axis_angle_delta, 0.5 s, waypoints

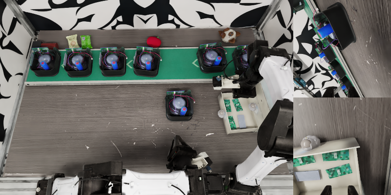R 338 -350 106, 0 8 -100, 99 -11 -1, 16. L 157 -111 107, 88 7 -47, -45 39 -80, 16. Camera -17 -20 881, 41 2 -91, -1 -100 -2

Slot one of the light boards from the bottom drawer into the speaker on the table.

right position: -1.3 0.3 -6.7; rotation: 0.01 -0.02 1.00 4.7; gripper: 1.7
left position: 0.0 0.0 0.0; rotation: 0.90 -0.15 -0.40 0.1; gripper: 1.7
